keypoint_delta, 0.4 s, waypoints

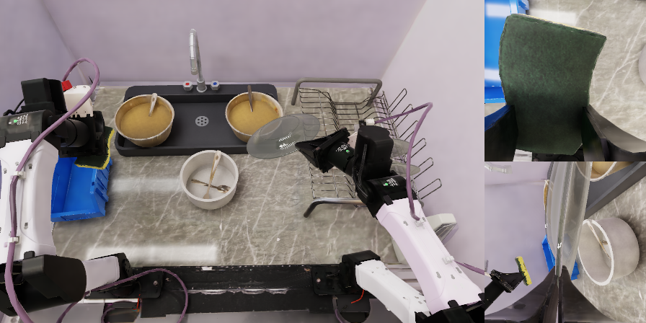R 168 604 417, -48 39 78, 34 91 -25, 4. L -353 603 394, -6 83 55, 100 1 8, 53. Camera 860, 2 86 52, 100 -2 0

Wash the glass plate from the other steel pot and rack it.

R530465520532533503529523499 L452537509481503492525506494
